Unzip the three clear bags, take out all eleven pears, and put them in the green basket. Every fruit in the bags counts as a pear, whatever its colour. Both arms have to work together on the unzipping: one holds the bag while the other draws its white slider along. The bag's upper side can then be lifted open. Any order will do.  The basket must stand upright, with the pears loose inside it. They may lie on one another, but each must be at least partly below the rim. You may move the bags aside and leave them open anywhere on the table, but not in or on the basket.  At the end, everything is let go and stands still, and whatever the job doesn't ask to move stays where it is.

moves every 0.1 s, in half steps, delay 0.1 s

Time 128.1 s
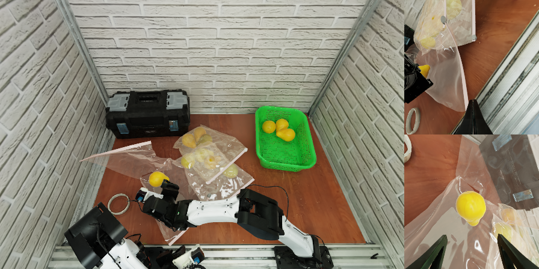C551 R458704342459552575535433566072 L486701288531559575559550437000

R494484499508504501500
R496486498508504501500
R498492498506502499500
R500494500
R498496504
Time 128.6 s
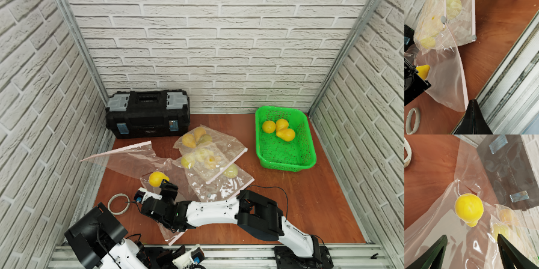C551 R458703341460550577536431563072 L486701288531559575559550437000

R498496504
R498496502
hold
hold
hold
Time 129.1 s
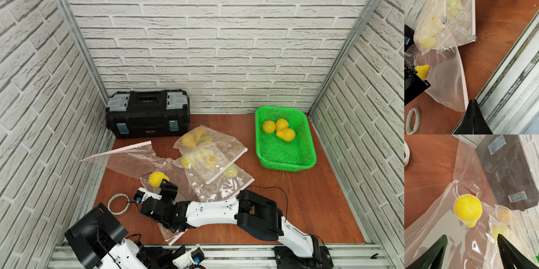C551 R457702341460549577536431563072 L486701288531559575559550437000

R488512521
R474524543
R466534560
R467544570
R476540561
R476532545
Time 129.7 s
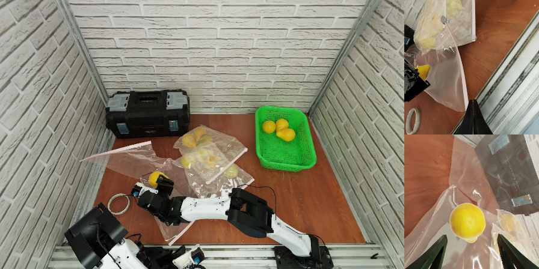C551 R452708352461548579537430561072 L486701288531559575559550437000

R479526532498494500500
R477524531498494500500
R482518518498494500500
R489514509496494500500
R496508504496496500495
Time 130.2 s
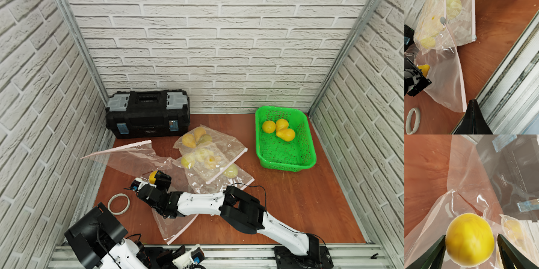C551 R449712356460548578536430561072 L486701288531559575559550437000

R498504504496496502495
R498504504498498502492
R498504502498498500492
R500504502498498500494
R500506502
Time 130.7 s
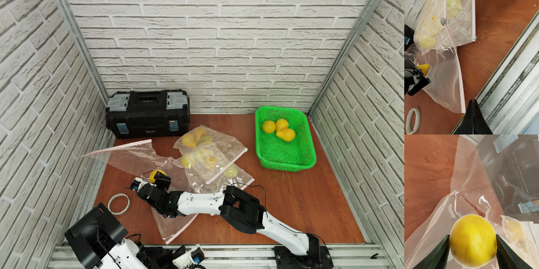C551 R448712357459548578536430562060 L486701288531559575559550437000

R500504500
hold
hold
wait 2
R502502498500500500495
R502502500500500500495
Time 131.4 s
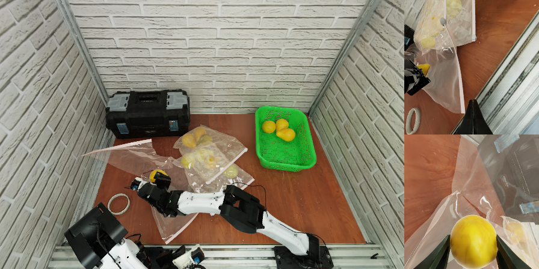C551 R448712357459548577536431563058 L486701288531559575559550437000

R502502500500500498492
R502502500500500498492
R502502500500500498492
R502502500500500498492
R502502500500500498492
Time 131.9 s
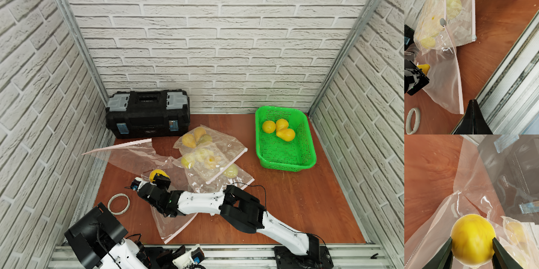C551 R448712357459548577536431563046 L486701288531559575559550437000

R502502500500500500492
R502502500500500500492
R502502500500500500495
R502502500500500498495
R514460478500500498506
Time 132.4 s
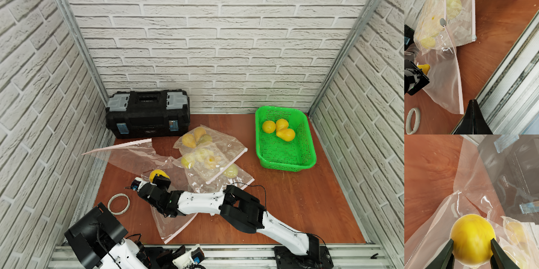C551 R448712357459548577536431563043 L486701288531559575559550437000

R526420459
R539380446
R537344434
R519362452503504510500
R513402474503504510500
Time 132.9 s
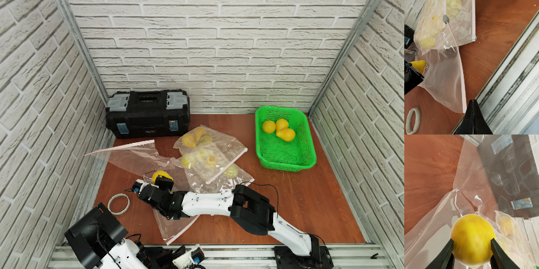C551 R453698349458550576533430564043 L486701288531559575559550437000

R512452495501506506500
R514482501500506500500
R512482501500506502500
R508478503502506504500
R506476503502504504500
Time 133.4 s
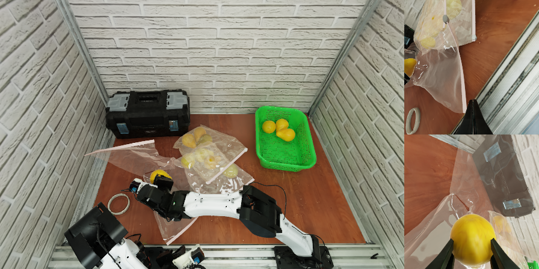C551 R454695347459550576534431564043 L486701288531559575559550437000

R504476504
R502476502
R500478500
R498484500
R498494500
